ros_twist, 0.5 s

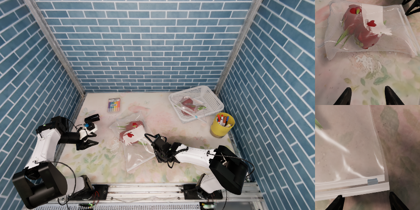R 205 -99 29, 39 13 -91, 44 -89 6, 64. L 231 280 164, 28 -64 -72, -90 -43 2, 51. Camera -126 -62 889, 64 0 -77, -1 -100 0

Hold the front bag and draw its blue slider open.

right_twist: {linear: {x: 0.013, y: 0.024, z: -0.009}, angular: {x: 0.40, y: -0.53, z: 0.16}}
right_gripper: {position: 0.034}
left_twist: {linear: {x: 0.000, y: 0.000, z: 0.000}, angular: {x: 0.00, y: 0.00, z: 0.00}}
left_gripper: {position: 0.050}
